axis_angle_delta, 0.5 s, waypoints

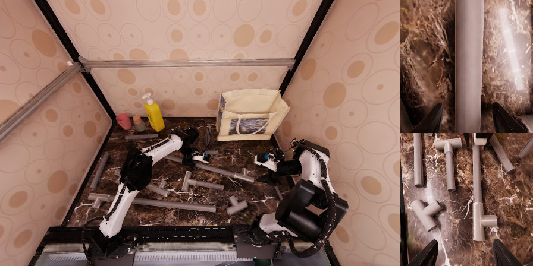R 215 -339 169, 21 62 -75, 94 -34 -2, 65. L 355 -52 18, -14 -33 -94, -94 33 2, 59. Camera -55 -51 795, 64 -4 -77, -6 -100 1

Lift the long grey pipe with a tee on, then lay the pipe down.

right position: 0.0 0.0 0.0; rotation: -0.61 -0.79 0.01 0.2; gripper: 6.6
left position: 0.1 -0.1 -0.3; rotation: 0.20 0.25 -0.95 0.5; gripper: 1.7
